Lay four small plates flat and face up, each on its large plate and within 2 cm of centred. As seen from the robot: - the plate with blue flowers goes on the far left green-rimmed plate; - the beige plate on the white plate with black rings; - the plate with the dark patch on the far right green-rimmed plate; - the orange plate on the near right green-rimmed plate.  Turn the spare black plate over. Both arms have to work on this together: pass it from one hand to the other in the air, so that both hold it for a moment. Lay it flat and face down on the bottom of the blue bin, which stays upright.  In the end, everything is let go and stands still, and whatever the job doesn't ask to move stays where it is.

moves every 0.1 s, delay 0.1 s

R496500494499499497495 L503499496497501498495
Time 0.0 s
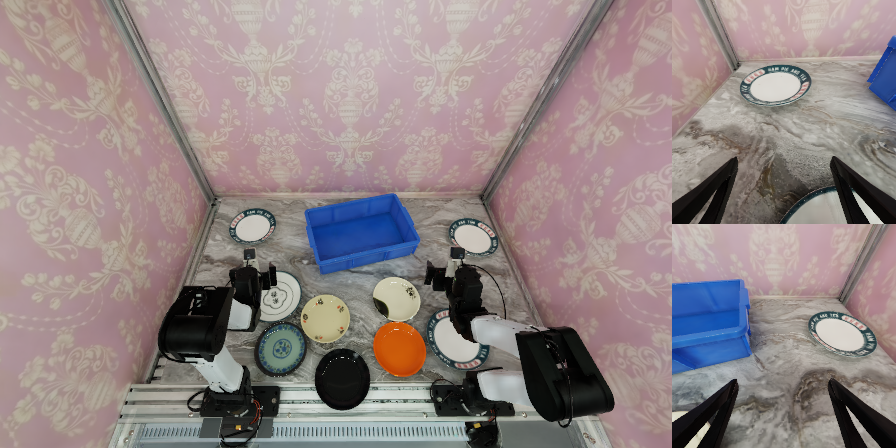C551 R585699373506538592600498494095 L431711380483540590598508515095

R492500487497497495495 L506498493494502496495
R485499475495495490487 L513494487490505493485
R482498466493494486489 L517491483487506490488
R487502470493496486494 L516494485488506490494
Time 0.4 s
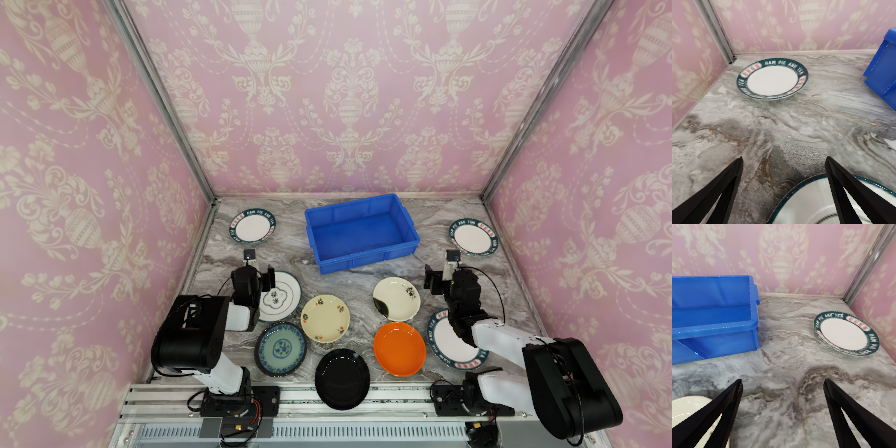C551 R579697367502539592600492501080 L433709376487547587599505512079

R490508467491497484488 L518498483484506489488
R491515463488497481489 L520503479481507488488
R493514466489497483494 L518501481483506490493
R494511465490498482488 L520498480483507489487
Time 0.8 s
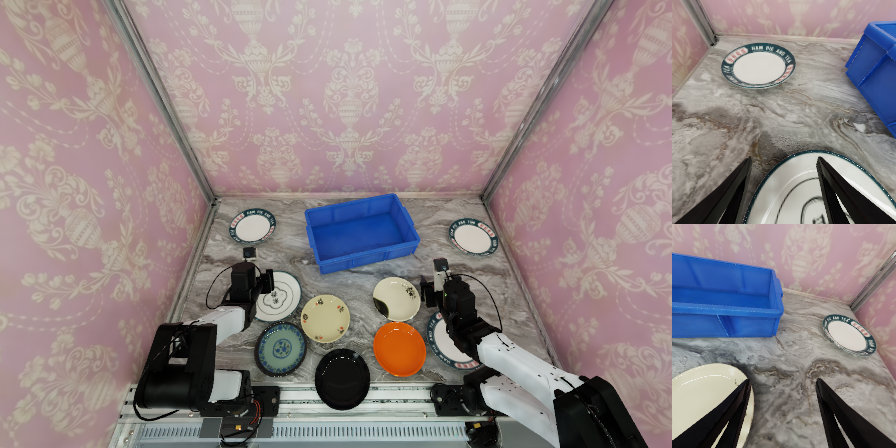C551 R571696358498544590597479512069 L438707372498559580600497506067

R494511463489498480488 L521499477481507488488
R495509468490499482494 L519498479484506489494
R496503469491499482489 L520495478484507489488
R495498469492500482489 L522495475482507488488
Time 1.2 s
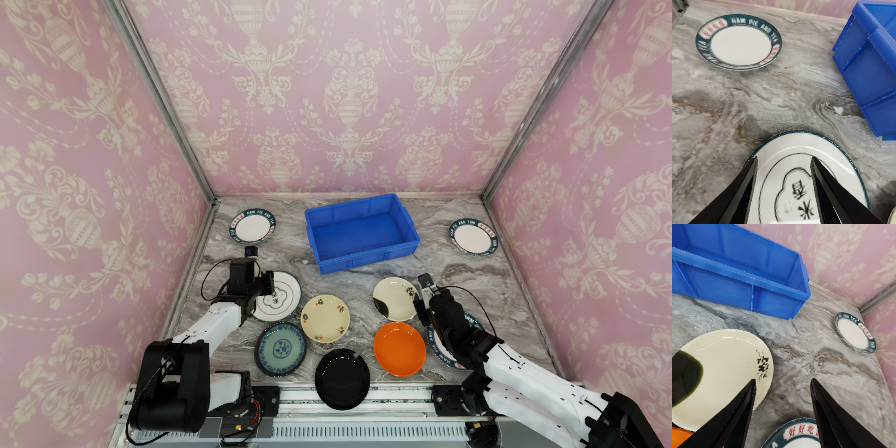C551 R566700347499553585591464523053 L442707366508571570599488501049

R496495473495501485494 L519494479484506489493
R496496470495501484491 L520493478484507488493
R498498468494502482491 L522496474483507488493
R500497473496502484495 L519496477485506489500
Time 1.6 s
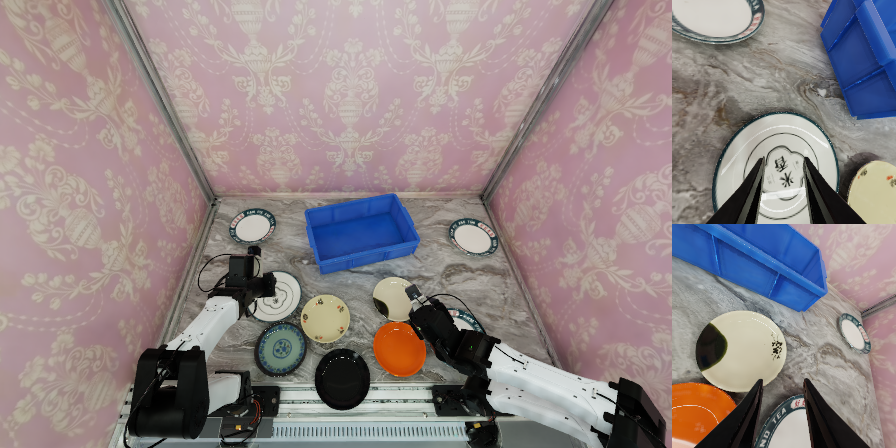C551 R558699337499559581582455534039 L448706361520580557597478497037

R500500472496502483500 L520497476484507488500
R501503470496502482500 L522498475483507487500
R500499474498501485500 L520499478485506489500
R499498474498501485500 L521501476483507488500
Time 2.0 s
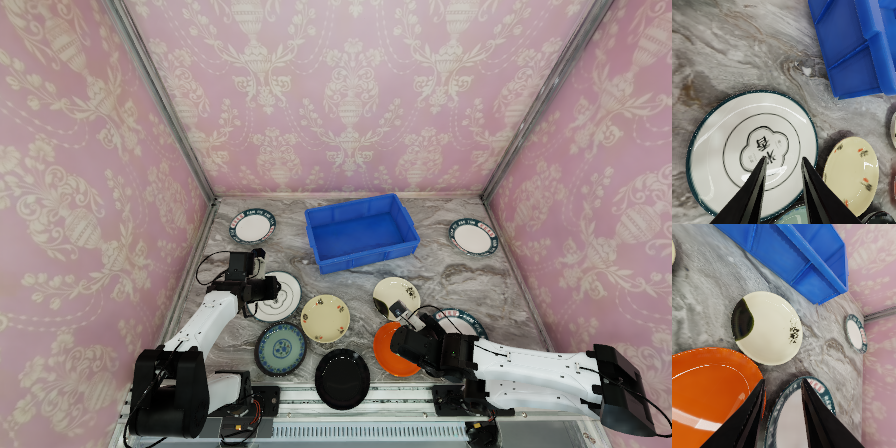C551 R552702326503565576570445545039 L453706355531584544594468495037

R499500472498500484500 L522501474482507488500
R500497477499500486500 L520500477484507489500
R497498475498499485500 L521499475483507488500
R497500472497499483500 L523499473482508487500
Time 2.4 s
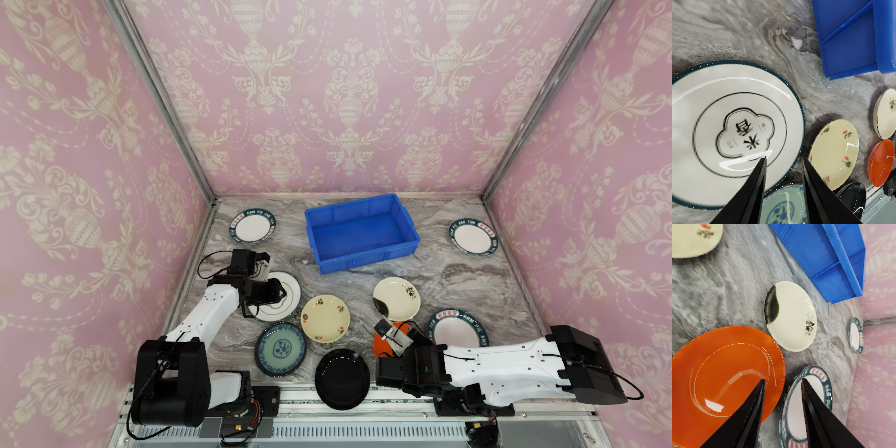C551 R548703318508568573562439550039 L457707349541586530591458497037

R497501475497498484500 L521499476484508488500
R496502472496497483500 L523498474484509488500
R498502472495497482500 L523498473483509487500
R499500475496497482500 L522496475485508488500
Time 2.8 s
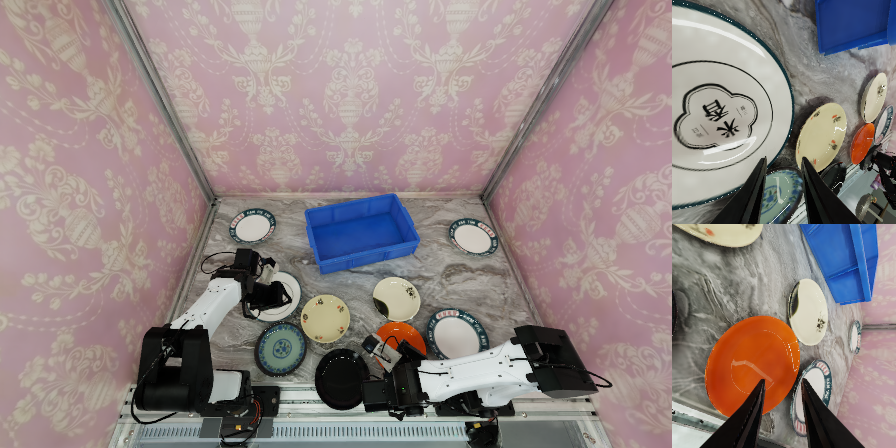C551 R541706308513571570550435557039 L462709344551585514586449499037

R500500476496497483500 L517496479487507490500
R504499481497498483500 L514494483490506492500
R504498483498498484500 L512494486492505493500
R505498486499498485500 L510494488493504494500
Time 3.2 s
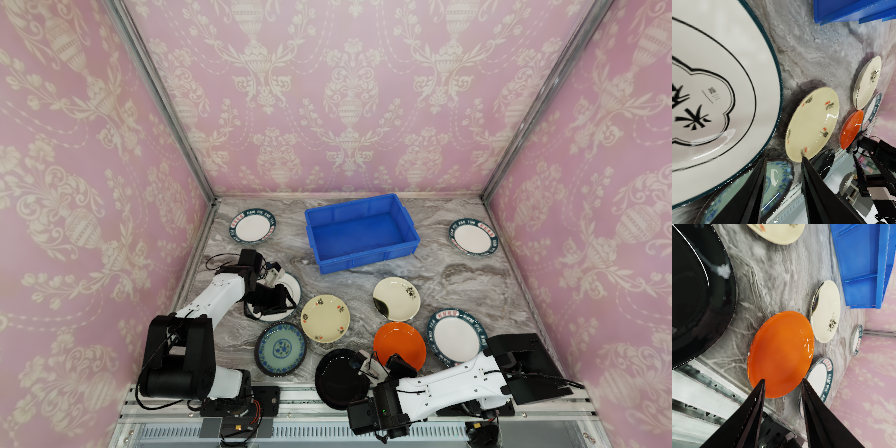C551 R536708300516573566540434563039 L466709340556582504583444500037

R508496489499498486500 L509495488494504495500
R510495494500499488500 L508495490495503496500
R511494496501499488500 L507495491496503496500
R510494497502498488500 L506495492496502496500
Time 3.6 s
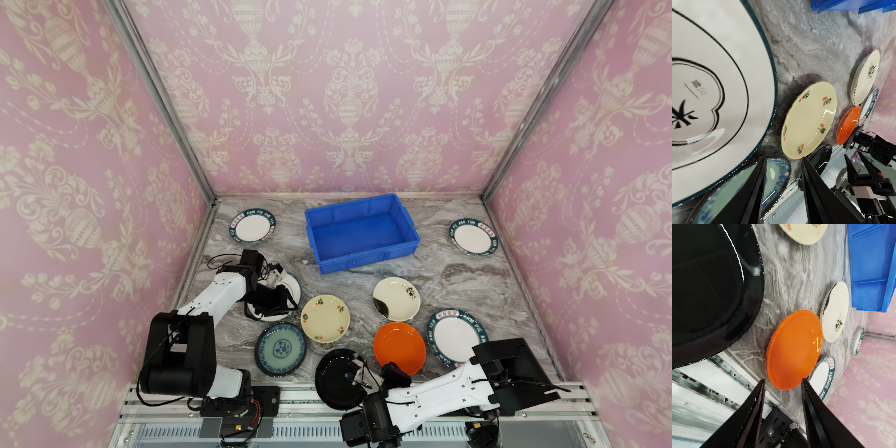C551 R535709296518575564536435566039 L467709339558582502582442500037

R509495496502498487500 L505495493496502497500
R509495495501498487500 L504495493496502497500
R509494496501498487500 L504495493496502497500
R511493498502498488500 L504495493496502497500
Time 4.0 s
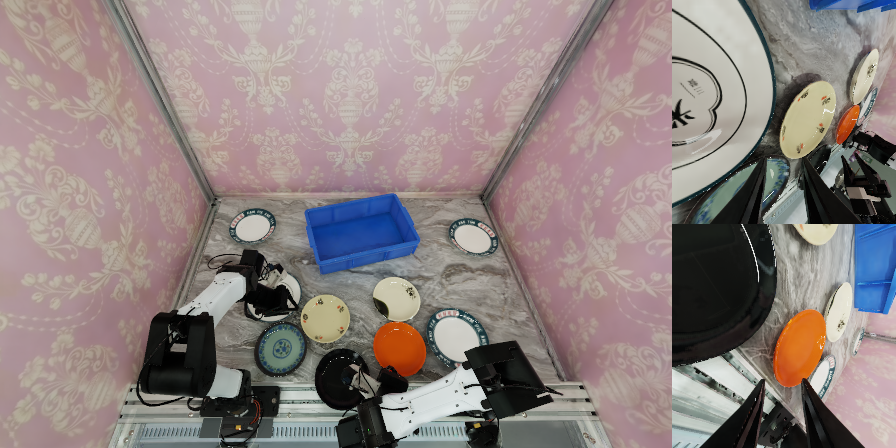C551 R533710294520575563533434568039 L467709339558581502581442500037

R512493501503498489500 L504495493496502497500
R514493503503498490500 L504495494496502497500
R514492504503499490500 L504495494497502497500
R514492504503499490500 L504495494497501497500
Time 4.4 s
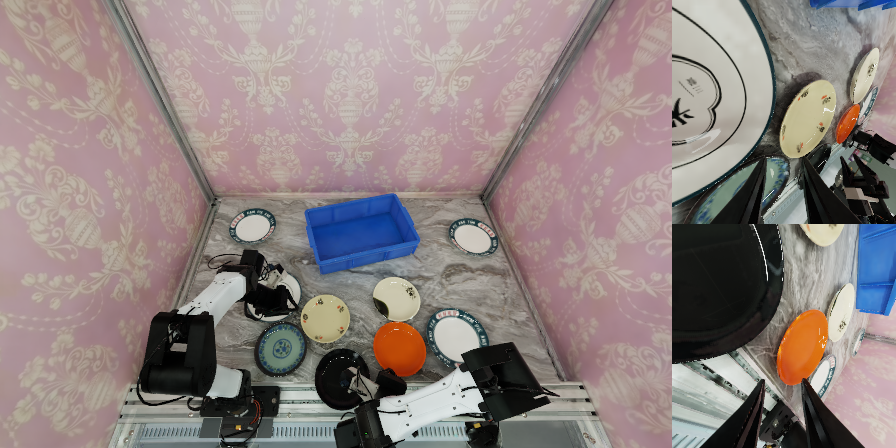C551 R533710293520575562532435569039 L467709338558581501581442500037

R513492504503499491500 L504495494497501497500
R513492504503499491500 L504495494497501497500
R513492504503499491500 L504495494497501497500
R513492504503499491500 L504495494497501497500
R513492504504499491500 L504495494497501497500
R513492504504499491500 L504496494497501498500
R512493504503499492500 L503496496
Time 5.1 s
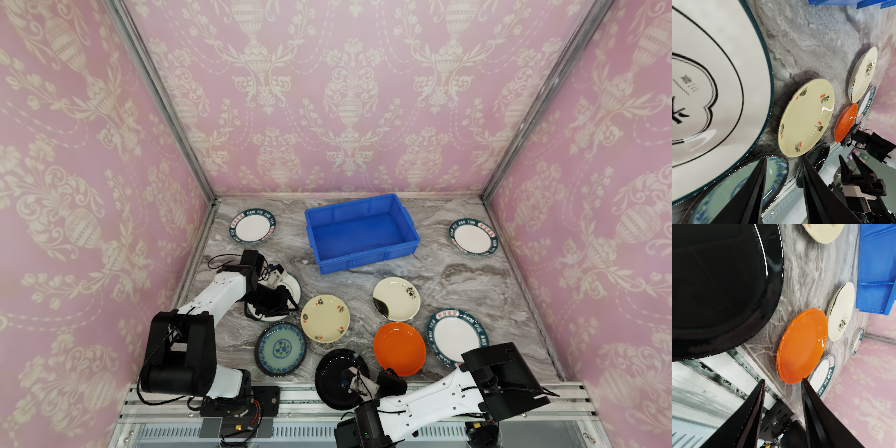C551 R533709293521575562531434569039 L468708338559580500580441501037

R510493504503499492500 L502497498
R510493504503499492500 L501498499
R510493504503499493500 L501498499
R510494504503499493500
R510494504503499493500
R510494504503499493500
R510494504503499493500
R510494504503499493500
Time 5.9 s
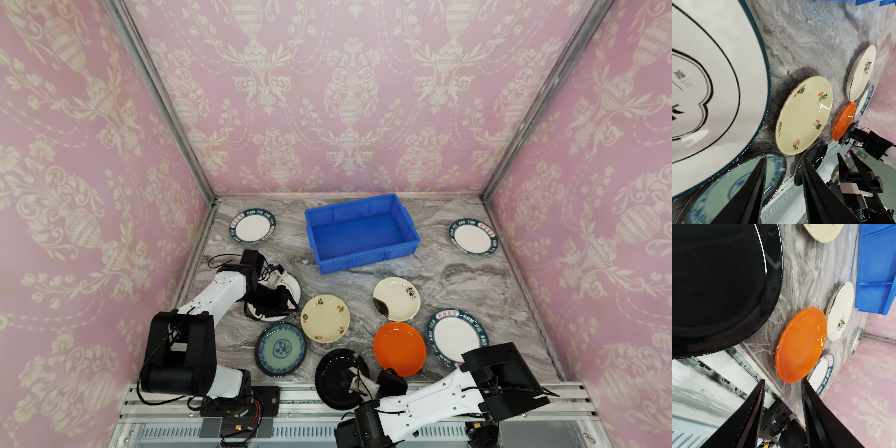C551 R534709293522575563530434568039 L468708337560580499580440501037

R509495503503499493500
R507496503503499495500
R503496502502499497500
R501497502
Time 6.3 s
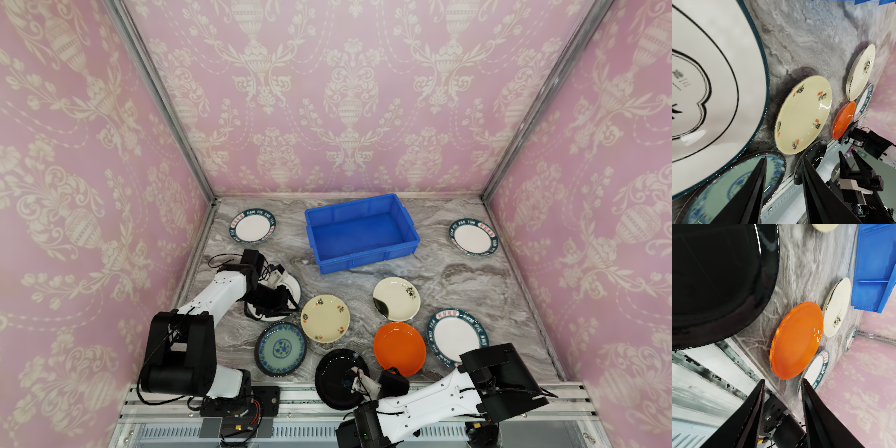C551 R536708293526573564527431568039 L468708337560580499580440501037

R501497502
R501497502
R501497502
R501502503 L502505501
R501507505 L504509502
R502518508502500501500 L508519502501499500492
R504528511 L510529503501498500492
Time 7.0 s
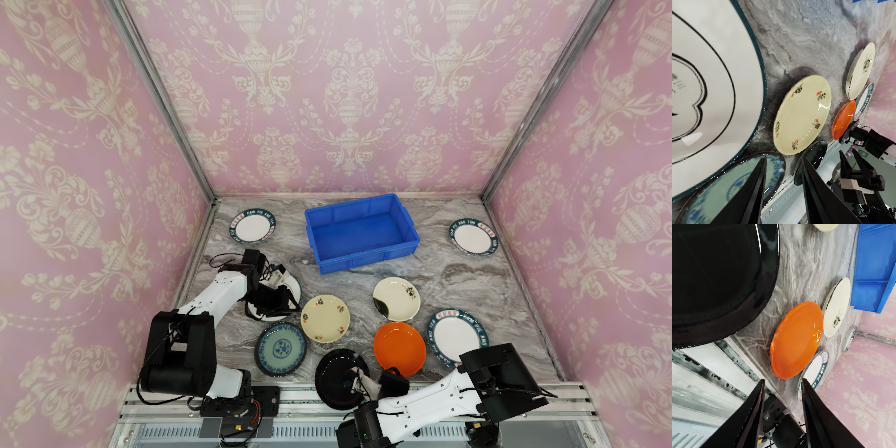C551 R536710293525573564526431568039 L469708338560580499580440498033

R504533514502500502500 L511535501500497500492
R501533515502500504500 L511534503500496500500
R498526514501500505486 L509527506501496500493
R497520513501499504486 L508522506501496500495
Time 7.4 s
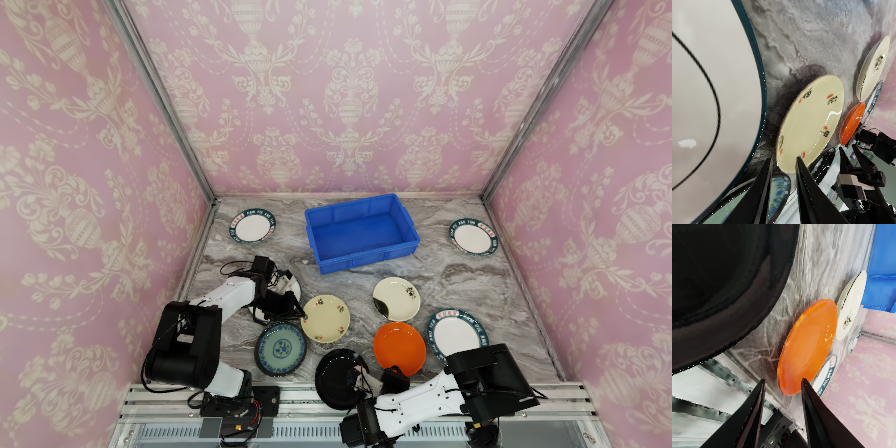C551 R539719297527572564526431567032 L474717337561580499580439498023

R497513510501499503484 L504516505501496501493
R498509509502499502491 L502513502500497501495
R499507506502499502479 L499511500499497501482
R500506506502499501483 L498511499498497502484
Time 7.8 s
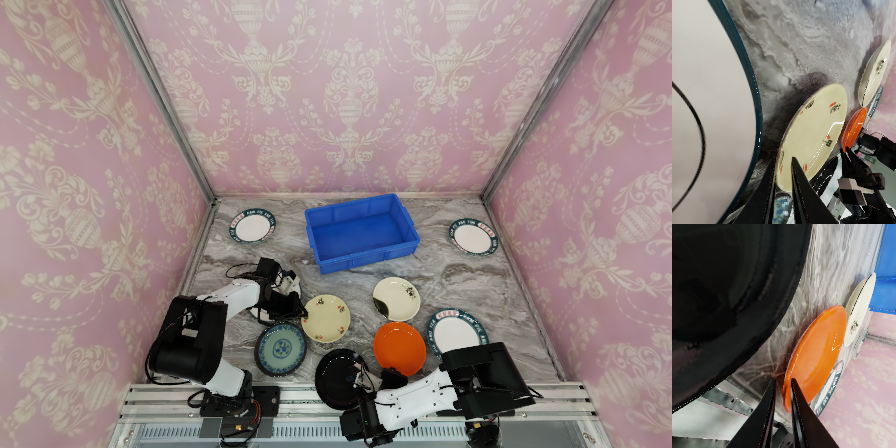C551 R538721299525572564527431567006 L475719339561579501579439497005

R501506504501500501494 L497510497498497502500
R500508501499501502495 L496511497497497503500
R500508501 L495511496497497503500
R500508500 L495511496497497503496
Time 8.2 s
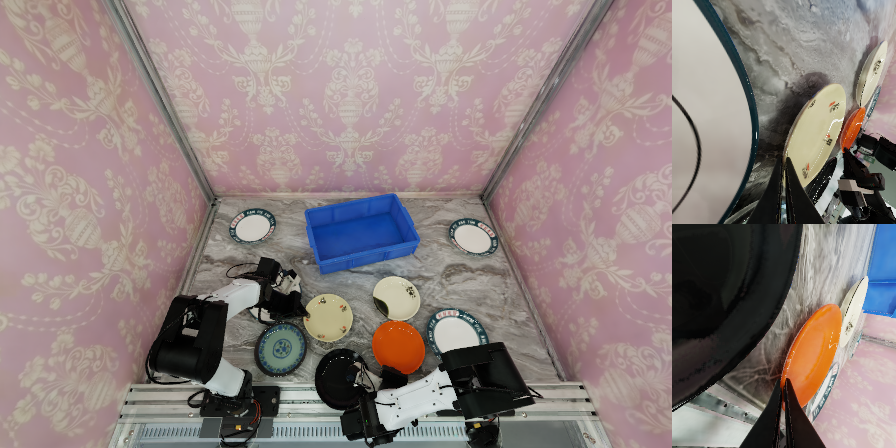C551 R538720300524571566526430566005 L476718339562578502578438496005

R500501500 L495505496497497503496
R500495500 L495498496497497503496
R500480500 L495484496497497503496
R500466500 L495469497498497503496
R500463500 L495468498498497503496
R501466501 L496472498498498502497
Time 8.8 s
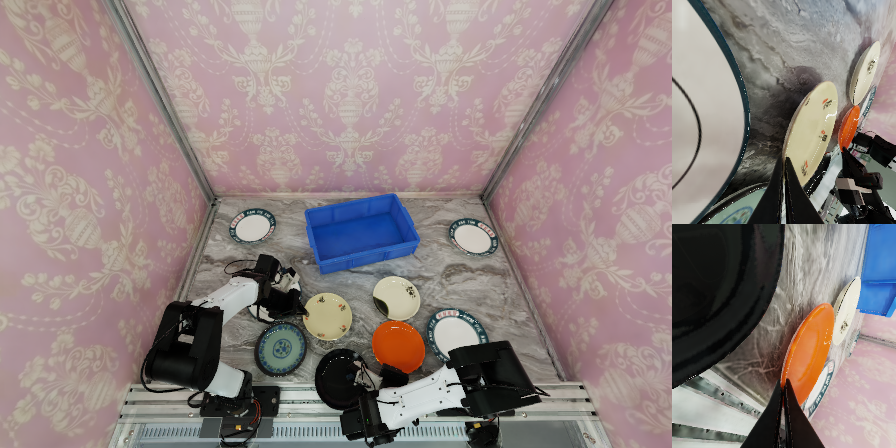C551 R536714299522573565528431567004 L476711339562579502579438497004

R506478503 L496487496497498502497
R508487503 L496496495496498503497
R507492503 L496500497498498502497
R504493503 L497499501
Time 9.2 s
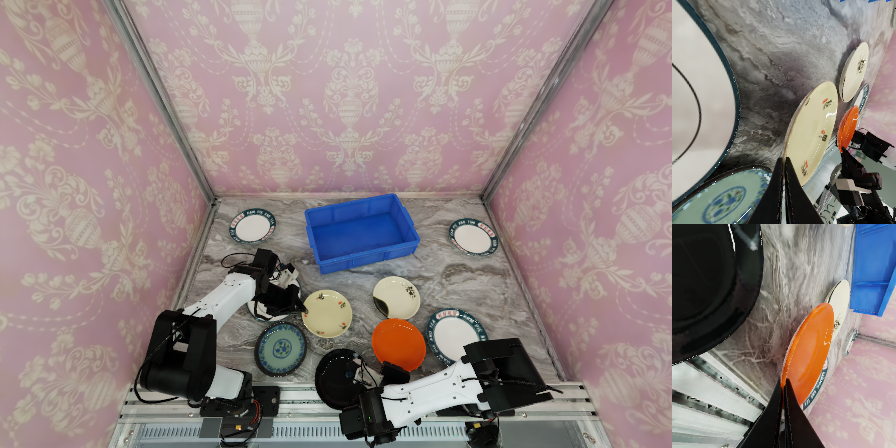C551 R537710299524572565527431567004 L475708338561579499579439499004

R503493503 L497499503
R503493502 L498498503
R503493502 L498498503
R502493502 L498498504
R502494502 L498498504501498501497
R502494502 L498498504
R502494502 L498498504
R502494502 L498499504502498501497
R502494502 L498499504502498501497
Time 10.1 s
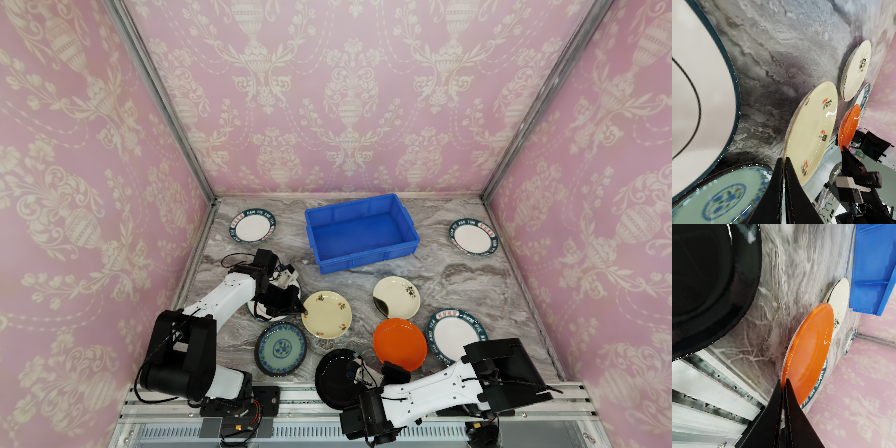C551 R538710299524572565527431567004 L475708337561579499579439499004

R502494502 L498499504
R501496502 L498499504
R501498502 L498499504
L498499503
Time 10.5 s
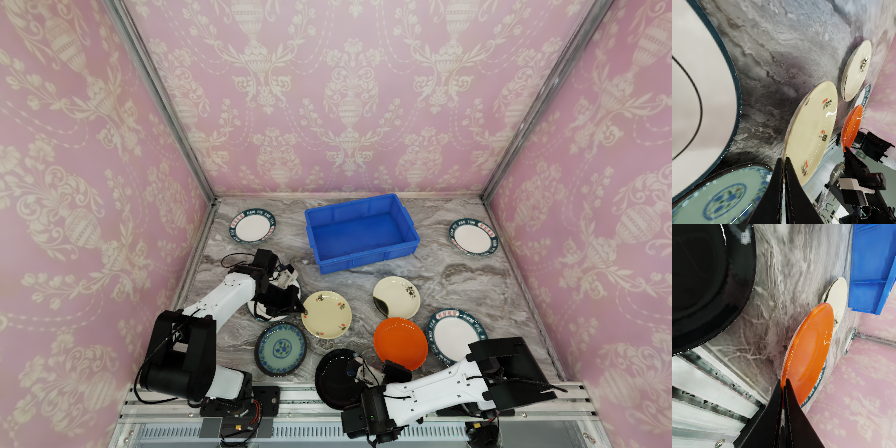C551 R538709299524572565527431567004 L475707338561580499580439499004

L499499503
L499499503
L499500503
L499500503
L499500503
L499500503
L499500503
L499500502
hold
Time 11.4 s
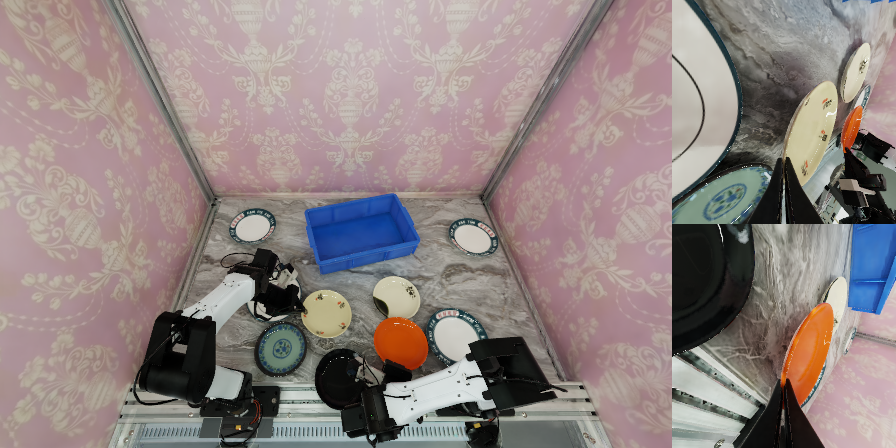C551 R538709300524573565528431567004 L475707338560580501580440499004

hold
hold
hold
R502494504500501500497 L490501502499497499497
R505490507500503500497 L481500504499494498497
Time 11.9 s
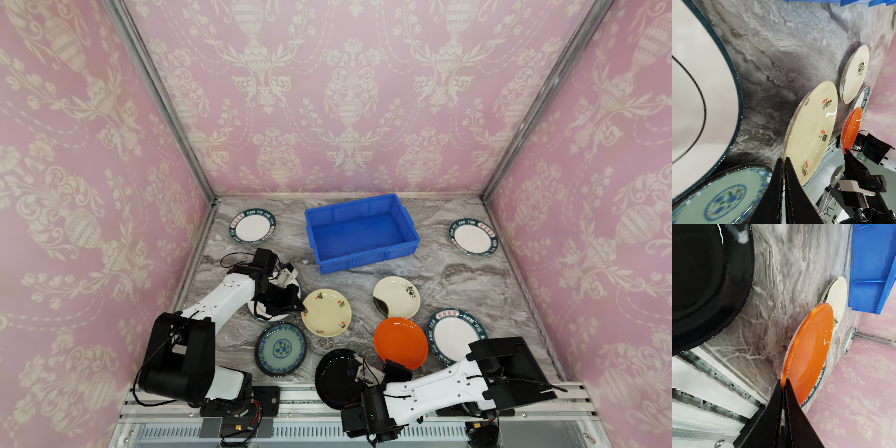C551 R538709300524573564528431567004 L475707339560580501580440499004

R512487514501507499497 L468499506499491497497
R517486519501510498497 L462498504499490496497
R519487522501512498497 L463498501499491494497
R524490521501513498497 L464497500499492493497
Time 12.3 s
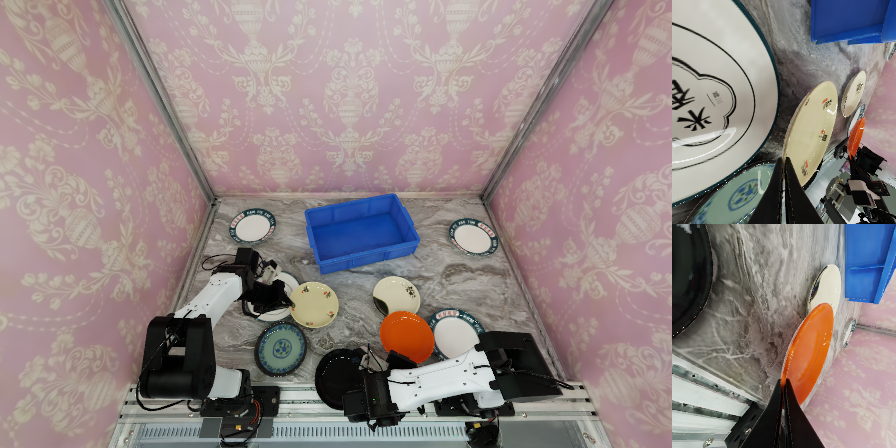C551 R543705305532572561535431563004 L461707344559580512579439512004

R529493518501514498497 L466497500499493492497
R533496516501514498497 L466497501499493491497
R539499513501515496497 L466496503499493490497
R540501510501515496497 L465495506500492490497
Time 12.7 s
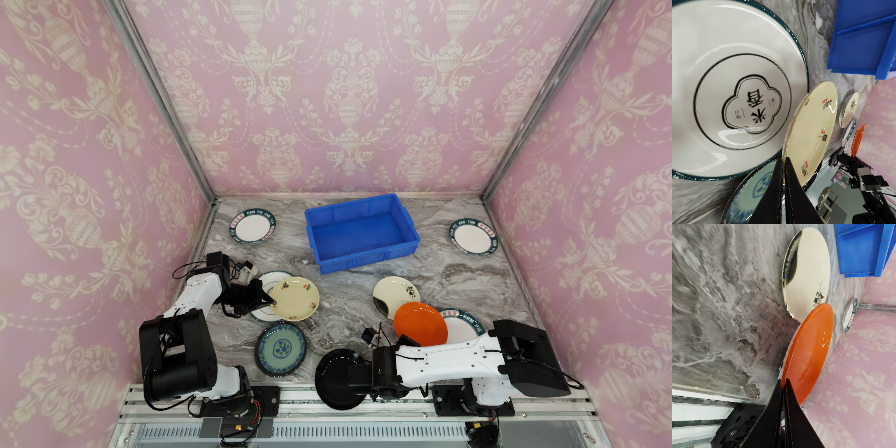C551 R552702312541572556545431557004 L447707346560577520574436523004

R539502508501515497497 L467493507501493490497
R527502504500510498497 L482494503500497492497
R526503500500510498497 L492495501500499492497
R524505497500510498497 L497496499500500492497
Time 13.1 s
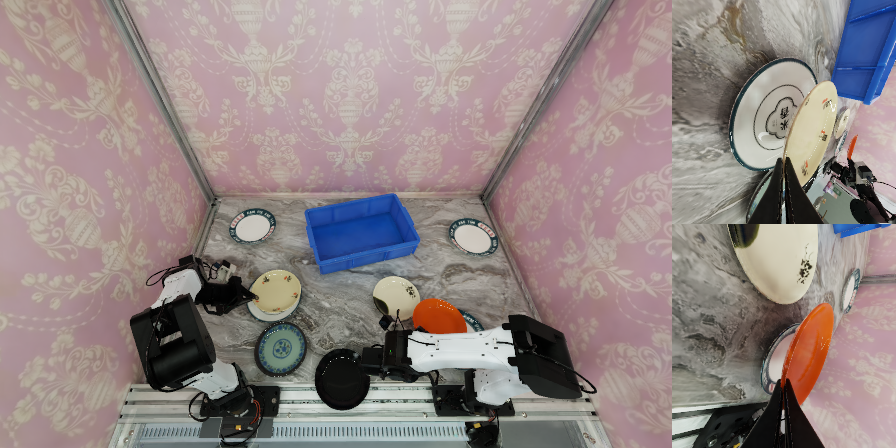C551 R561702314549571550551430549004 L436706349560575527570434528004

R527506495500511497497 L497496499499499492497
R526506495499511497497 L495496500499498493497
R521505494499509498497 L497496501499499493497
R516505494498507498497 L501497500499500493497
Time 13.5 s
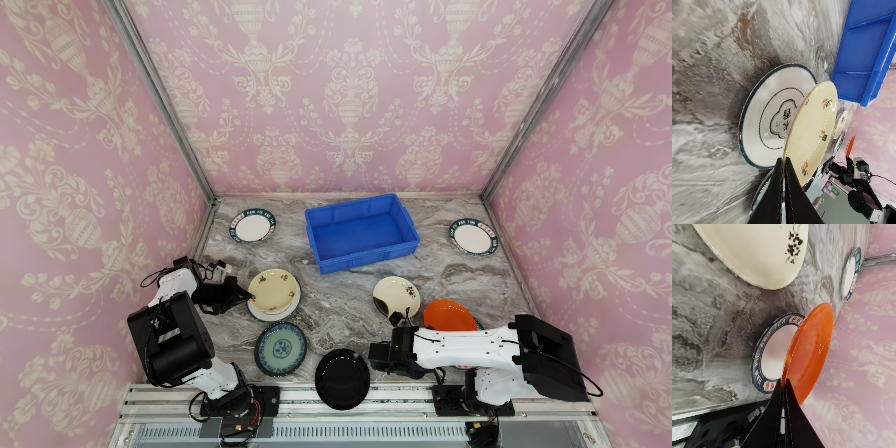C551 R568703314554570546555428543004 L433706349560574529568433529004

R514504494498506498497 L504498499499500493497
R513505494498505498497 L505497498499501493497
R514505493498505498497 L506497498499501493497
R515505493498506498497 L505497498499501494497
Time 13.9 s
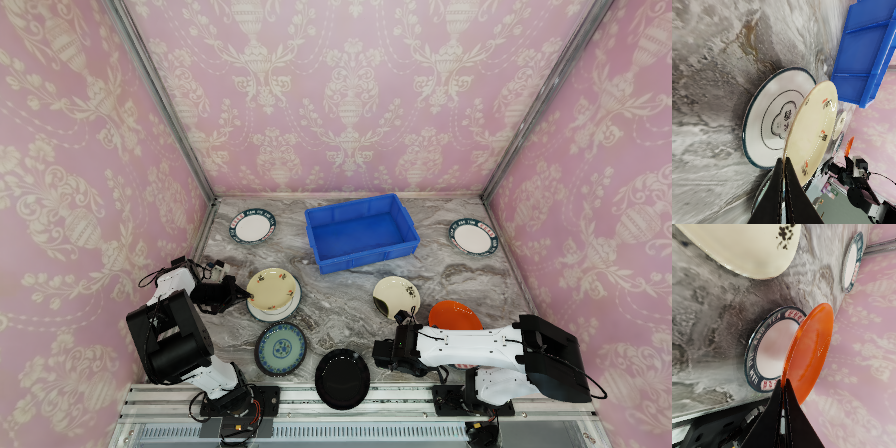C551 R571703314556570545556428541004 L433706349561574529568433529004

R514505493498506498497 L505497499499500494497
R513505494498505498497 L505497499499500494497
R509504494498504498497 L505497499499500494497
R507503494498503498497 L505498499499500494497
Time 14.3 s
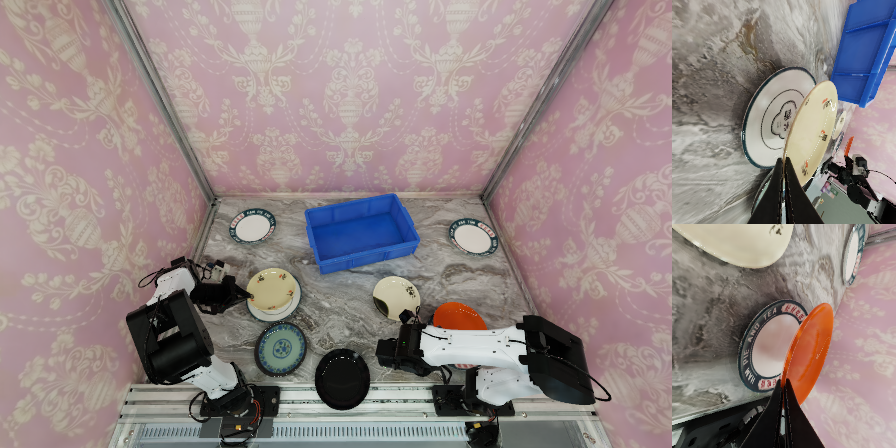C551 R573704313558570543558428539004 L433706349561574529568432529004

R506503495498502498497 L505498499499500494497
R505503495497502497497 L505498499499501495497
R505503495497502497497 L504498498499501495497
R505503495497502497497 L504498499499501495497
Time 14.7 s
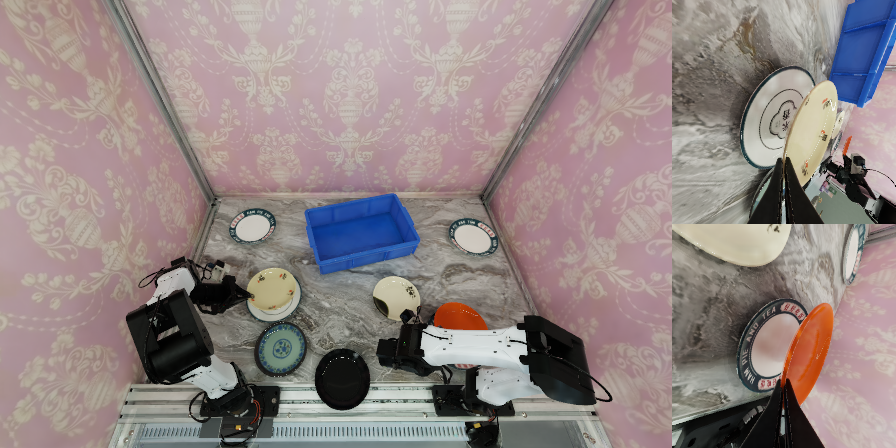C551 R573704313558570543558428538004 L433705349562573529567432529004

R505503495497502497497 L504498499499500496497
R505503495497502498497 L503498499499500496497
R505503495497502498497 L503498499499500496497
R504503495498501498497 L503498499499500496497
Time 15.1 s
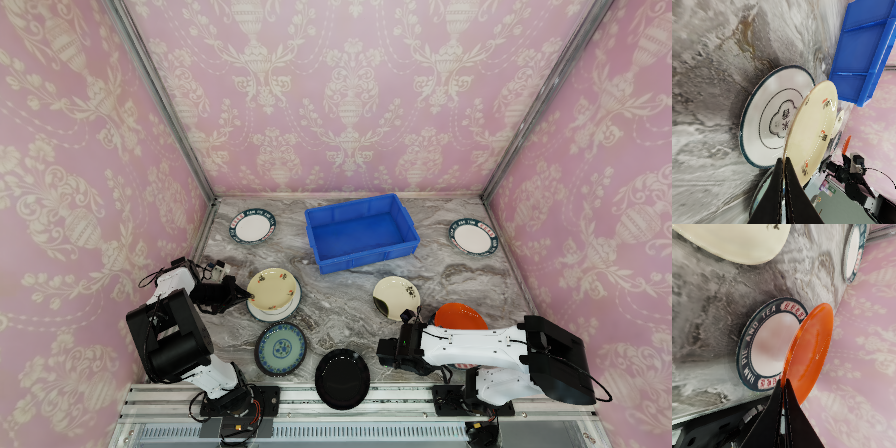C551 R574704313558570542559429538004 L433705349562573529566431529004

R504503496498501498497 L503498499499500496497
R504503496498501497497 L503498499499500496497
R504503496498501497497 L503499499500500497497
R504503496498501498497 L503499499
